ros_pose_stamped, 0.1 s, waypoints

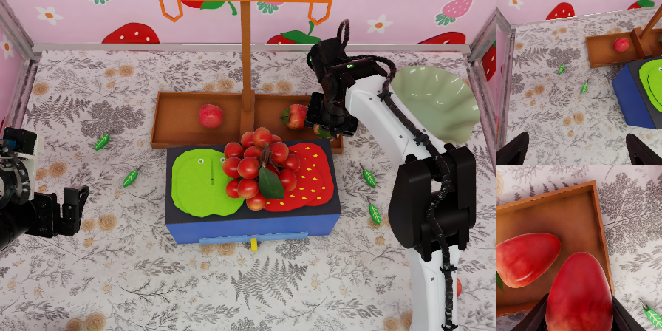R 481 -171 72, 23 -4 -97, -26 -97 -2, 55. L 253 305 263, 70 -11 -71, -17 -99 -1, 96. Camera 5 -6 867, 43 1 -90, 0 -100 -1
right_pose: {position: {x: 0.4810, y: -0.1705, z: 0.0722}, orientation: {x: 0.984, y: -0.131, z: 0.117, w: 0.004}}
right_gripper: {position: 0.0546}
left_pose: {position: {x: 0.2529, y: 0.3049, z: 0.2631}, orientation: {x: 0.921, y: -0.080, z: 0.381, w: 0.029}}
left_gripper: {position: 0.0958}

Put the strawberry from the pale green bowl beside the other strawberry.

right_pose: {position: {x: 0.4802, y: -0.1703, z: 0.0430}, orientation: {x: 0.984, y: -0.141, z: 0.105, w: 0.014}}
right_gripper: {position: 0.0490}
left_pose: {position: {x: 0.2534, y: 0.3049, z: 0.2632}, orientation: {x: 0.920, y: -0.083, z: 0.383, w: 0.032}}
